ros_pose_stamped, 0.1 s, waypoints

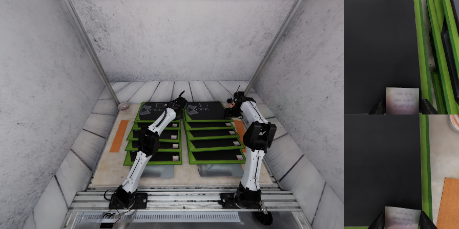R 535 -378 96, 33 -1 -95, 0 -100 1, 43. L 527 33 95, 49 0 -87, -1 -100 0, 42. Camera -59 61 801, 66 0 -75, 0 -100 -1
right_pose: {position: {x: 0.5346, y: -0.3785, z: 0.0961}, orientation: {x: 0.986, y: -0.002, z: 0.165, w: 0.004}}
right_gripper: {position: 0.0433}
left_pose: {position: {x: 0.5273, y: 0.0330, z: 0.0950}, orientation: {x: -0.967, y: 0.004, z: -0.253, w: 0.001}}
left_gripper: {position: 0.0416}

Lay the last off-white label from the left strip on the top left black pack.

right_pose: {position: {x: 0.5346, y: -0.3785, z: 0.0961}, orientation: {x: 0.986, y: -0.004, z: 0.169, w: 0.004}}
right_gripper: {position: 0.0569}
left_pose: {position: {x: 0.5274, y: 0.0329, z: 0.0945}, orientation: {x: -0.967, y: 0.004, z: -0.254, w: 0.004}}
left_gripper: {position: 0.0573}
